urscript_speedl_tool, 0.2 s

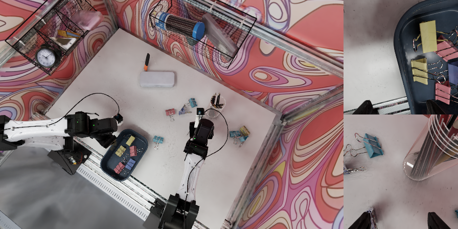R 149 923 246, 22 72 66, 97 -22 -9, 60. L -296 917 177, 14 99 -1, 71 -10 -70, 56. Camera 1037, 0 95 30, 100 0 0

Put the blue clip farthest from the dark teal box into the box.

speedl(in_tool([0.072, -0.079, 0.039, 0.35, -0.38, -0.47]), a=5) # right
rq_move(98) # right
speedl(in_tool([0.056, -0.122, -0.014, 0.08, 0.15, 0.02]), a=5) # left
rq_move(101) # left
